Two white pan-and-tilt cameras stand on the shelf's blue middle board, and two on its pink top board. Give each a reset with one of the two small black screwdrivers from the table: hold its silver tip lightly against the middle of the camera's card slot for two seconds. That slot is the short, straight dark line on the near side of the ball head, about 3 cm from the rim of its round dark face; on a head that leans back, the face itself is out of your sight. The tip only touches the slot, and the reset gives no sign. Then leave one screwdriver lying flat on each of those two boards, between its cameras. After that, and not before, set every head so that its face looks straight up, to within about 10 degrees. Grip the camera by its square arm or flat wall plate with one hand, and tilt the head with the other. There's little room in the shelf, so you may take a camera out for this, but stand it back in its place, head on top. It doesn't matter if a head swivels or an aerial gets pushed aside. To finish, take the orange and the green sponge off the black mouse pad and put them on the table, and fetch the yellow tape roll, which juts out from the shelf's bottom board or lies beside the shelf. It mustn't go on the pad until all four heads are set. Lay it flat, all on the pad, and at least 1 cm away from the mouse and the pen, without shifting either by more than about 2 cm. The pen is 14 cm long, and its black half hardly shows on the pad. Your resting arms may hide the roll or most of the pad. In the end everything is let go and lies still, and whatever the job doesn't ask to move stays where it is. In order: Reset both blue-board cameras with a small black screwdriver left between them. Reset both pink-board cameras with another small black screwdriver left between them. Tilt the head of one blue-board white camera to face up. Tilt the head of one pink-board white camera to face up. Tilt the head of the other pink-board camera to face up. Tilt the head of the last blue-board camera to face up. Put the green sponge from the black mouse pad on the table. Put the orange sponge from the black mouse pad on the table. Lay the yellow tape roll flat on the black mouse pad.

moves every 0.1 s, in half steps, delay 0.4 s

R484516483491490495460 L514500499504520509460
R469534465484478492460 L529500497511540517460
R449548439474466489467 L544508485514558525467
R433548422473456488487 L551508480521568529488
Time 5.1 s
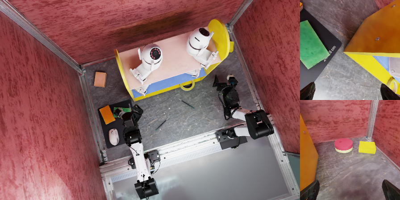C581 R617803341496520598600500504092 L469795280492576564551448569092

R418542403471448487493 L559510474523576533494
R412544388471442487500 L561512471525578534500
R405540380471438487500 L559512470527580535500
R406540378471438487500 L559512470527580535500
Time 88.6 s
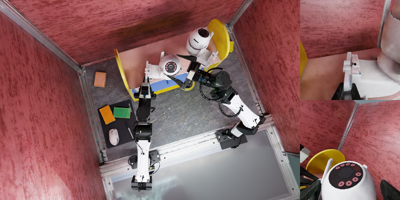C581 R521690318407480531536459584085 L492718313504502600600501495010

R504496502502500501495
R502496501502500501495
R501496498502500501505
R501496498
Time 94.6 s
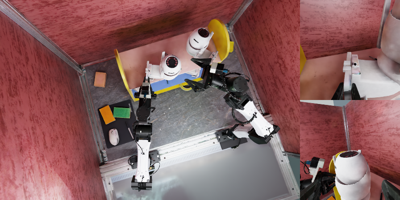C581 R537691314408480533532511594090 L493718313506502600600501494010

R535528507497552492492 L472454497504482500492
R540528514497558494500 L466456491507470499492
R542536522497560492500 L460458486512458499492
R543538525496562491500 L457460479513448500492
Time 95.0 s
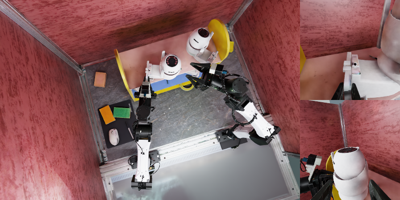C581 R538694314410483540538512592050 L493718314506505600600501494009

R545540526496564491500 L454458476513442500492
R547536522496564491500 L450458471513436500492
R550534522497564492500 L448458470513434500492
R554532522497564492500 L444458468515434501492
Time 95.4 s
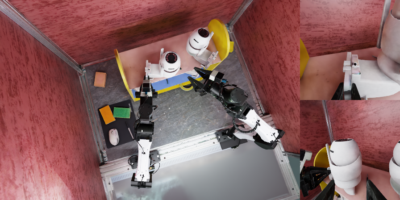C581 R543699313421487560559511580044 L493717314498508600600501502009

R555532520497564494500 L443456466515432501492
R557530516498562495500 L443458466515432501492
R555530515498562495500 L443456466515432501492
R552530514498562495500 L447456468514436503492
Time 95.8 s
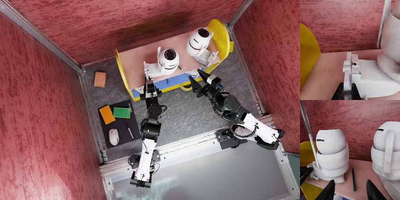C581 R547705314439493579578508562044 L493717313478508597597504522010

R550530513497562496500 L450456467514438503492
R532526512497546496500 L453458469514450503492
R526534511497542494500 L456458468514458503492
R522532509498538495500 L458458469512464502492
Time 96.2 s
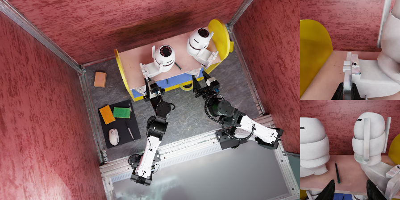C581 R553710316462496592592503538044 L492717312457507590590504543010

R518532505498538495500 L459458471512464502492
R509530505498528495500 L460458472512468502492
R507528504498524495500 L467458473512474502492
R507526504497522496500 L470458475512478502492
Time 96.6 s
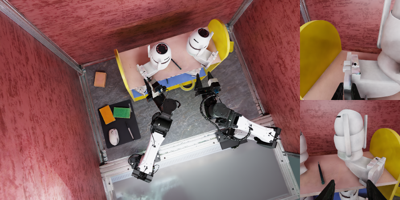C581 R559713316484497599599502516044 L491717311444506582583505556010

R507528504496524495500 L470458475512478502492
R504532502497524494500 L471458478512480502492
R502530501497524494500 L473460479512480499492
R502520501497518496500 L473460479512482499492
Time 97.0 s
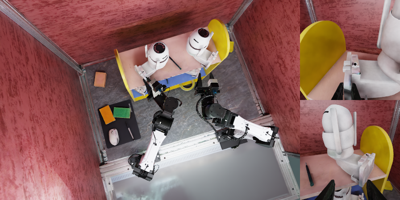C581 R562715317497498600600500503044 L490717311438505578578506562010

R500514500499512497500 L474460477512484499492
R496510500498506499500 L475460478513486500492
R494508499 L475460478513486500492
R491508500 L475460478513486500492
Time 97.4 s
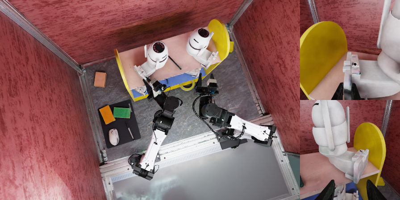C581 R564718317507499600600498493044 L490717311435505576576506564010

R491508500 L477462479512488499492
R491506500 L481464481513490498492
R493504501 L487466486514494496492
L491468491514498494492
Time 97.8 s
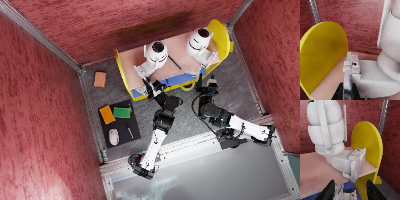C581 R565719317510499599599497490044 L489717311434504575575507565010

L500470496515504492492
L507472499515508492492
L511478501515508492492
L511484501513508493492
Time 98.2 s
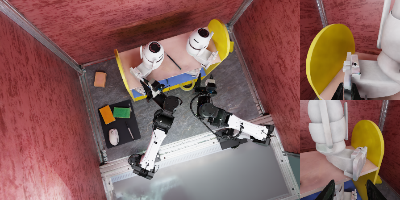C581 R564720317511499599599497489044 L486716308429503570570511571010

L509488500509508496492
L505492498506506497492
L504494497
L502498496
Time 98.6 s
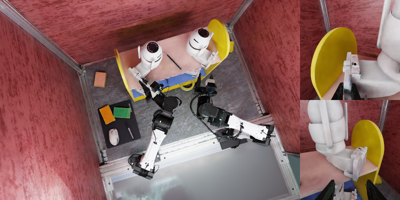C581 R564719317511500599599497489044 L485713308428502569569507572010

L500500496
hold
L500504500
L501508503
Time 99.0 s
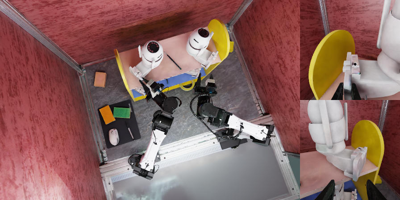C581 R564719317511500599599497489044 L486712308430501571571504570010

L501508503
L501508503
L501508503
R510504512500514500500 L503514504
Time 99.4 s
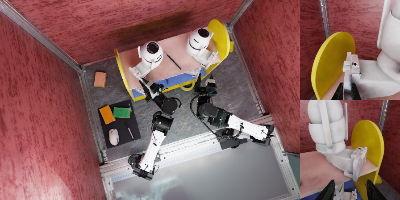C581 R564719317511500599599497489044 L485711308430500571571502570010

R519508524502526501500 L503520504500500500492
R521512538500532500500 L503526504
R520516547500534500500 L501526503
R522508548502530501500 L500522500500500500492
R524504540502524501500 L499520497
R523500533502518501500 L497510496
R521494529501514503500 L497504496
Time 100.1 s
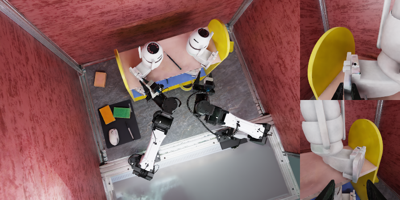C581 R564721320520499598598497480044 L486715309430501571571504570010

R517494520501510503500
R511498513500506500500
R510506507
R508506506
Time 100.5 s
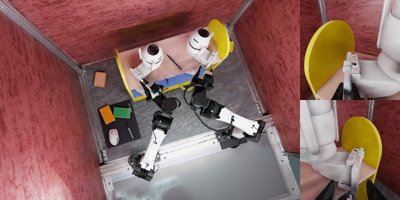C581 R566722327531499595595497469044 L486718309430501571571503570010

R508508506 L498502499497500501530
R508506506 L498502499497500501530
R506506505 L500506500495500502523
R504508502 L504524509485500508500
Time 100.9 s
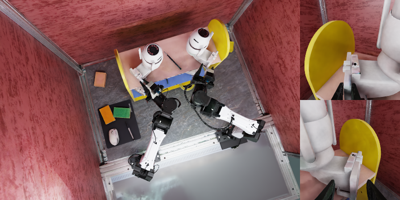C581 R567720328533499595595498467044 L486718308430500571571503570010

R502506501 L507536517479500509500
R500506500 L507538517479500509500
R500504500 L507536517479500509500
L504528514483500507500
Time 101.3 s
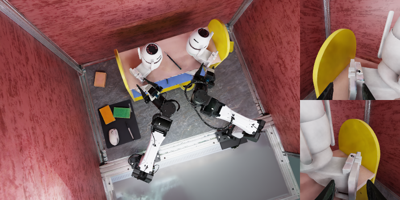C581 R567720329534499594594498466044 L485713306430497571571494570038

R500502500500500500460 L503516506488500505500
R500502500500500500460
R500500500500500500476 L499494497
R498500499500500500490 L499492497
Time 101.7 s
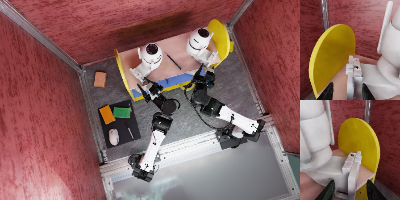C581 R567721329534499594594498466044 L486717308430499571571499570038

R497500501500498500490 L499492497
R497500501500498500490 L499492497
L498494499
L498494499
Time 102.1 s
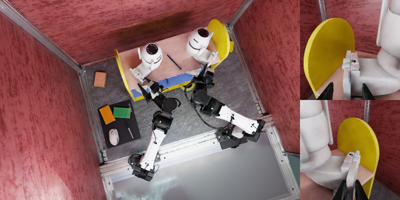C581 R568721329535499594594498465011 L486719308430502571571504570038

hold
hold
hold
hold
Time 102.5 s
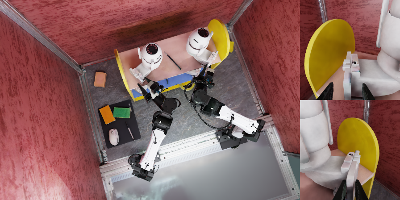C581 R568721329535499594594498465011 L486718308430501571571504570038

R500488500497500496490 L514500487
R501476498497500494490 L528500476502502501500
R490462502498494499490 L544502471500514500500
R479452505502486505490 L552504466500526500500
R481458506503472508490 L542504468500534500500
R484464505505460512490 L535508471499542502500
R492468503506450514490 L541502486499546502500
R494470499504442514490 L553500498499550502500
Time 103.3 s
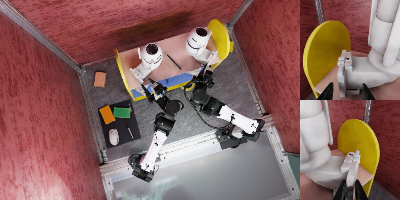C581 R567720329534499594594493466011 L491718307434501575575503566038

R493470496504438514490 L571488515501554503500
R487470491502434513490 L584484526501556503500
R482470486503432511490 L592474531503556504500
R477470483503430511490 L595456530506556501500
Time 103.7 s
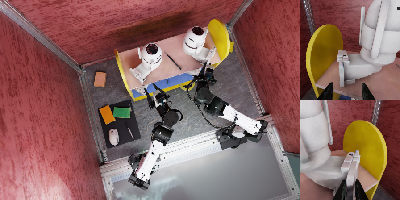C581 R568719332522501597597491478011 L495715302449499586586500551038

R473470479503442511490 L576468524504542500500
R470470475503440511490 L576474524504544500540
R473470474503438511490 L580474524504546500540
R479470475505434512490 L584464526507552499535
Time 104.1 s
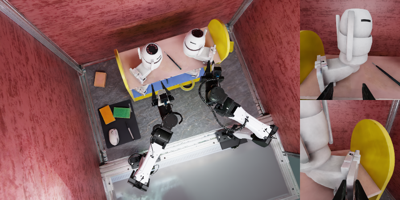C581 R571720334500503600600492500011 L505710305471497596596498529038

R484468471505432512490 L582458525511556497514
R485466469505436512490 L577462520512558495507
R485464467505440512490 L569466518512558495500
R486462466506444510490 L564470516512558495500
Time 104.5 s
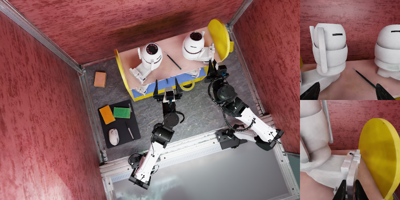C581 R572720335480504598598494520011 L516704308492493599600497507081

R487460464506446510490 L559466513513558493500
R488460462506448510490 L551466506515558492500
R489458460509450509490 L546464502518558491500
R492458460509454509490 L538466500519558490500
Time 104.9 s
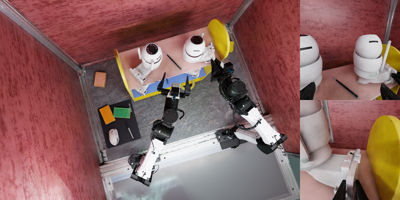C581 R574721337460505591591496541011 L526699312518489598598497481091

R494456461509458509490 L535468498519556490500
R499452468511466510490 L526472498518554491500
R505448473512474511490 L522476496517550493500
R501456473512480511490 L515480497517544493500
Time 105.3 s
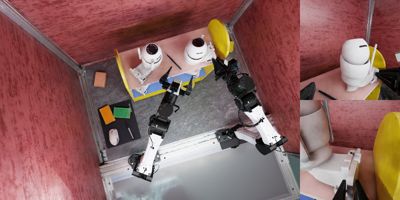C581 R575721338445507583583498555011 L532697315542486590590496457091

R500464475512486511490 L512482499514540494500
R499472477512490511490 L510484498514534494500
R499478477510492512490 L509482496512528495500
R498482478508492511490 L507484490512522495500
